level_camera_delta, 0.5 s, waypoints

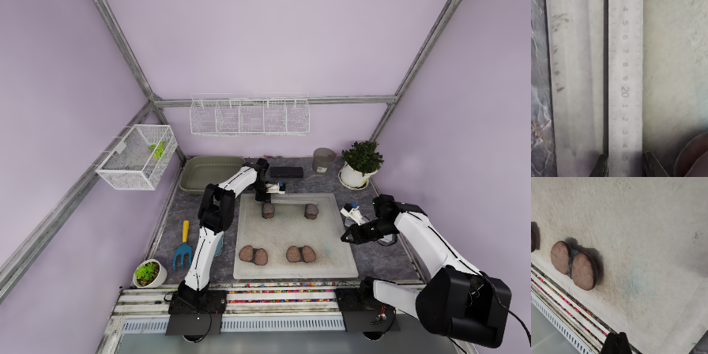R 305 677 242, -55 83 3, 81 52 26, 0. L 12 767 478, 37 93 -5, -2 -4 -100, 24. Camera 795, 0 77 63, 100 1 0

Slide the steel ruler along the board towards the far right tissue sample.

R500500500500500500500 L536486508503497501485
